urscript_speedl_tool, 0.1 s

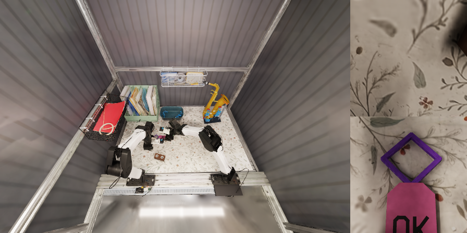R -102 861 468, -71 70 5, 7 0 100, 60. L -208 813 354, -1 100 0, 7 1 -100, 59. Camera 897, -1 77 63, 100 1 0

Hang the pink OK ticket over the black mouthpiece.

speedl(in_tool([0.002, 0.005, 0.028, 0.00, 0.00, 0.00]), a=5) # right
rq_move(83) # right
speedl(in_tool([0.000, 0.000, 0.000, 0.00, 0.00, 0.00]), a=5) # left
rq_move(81) # left
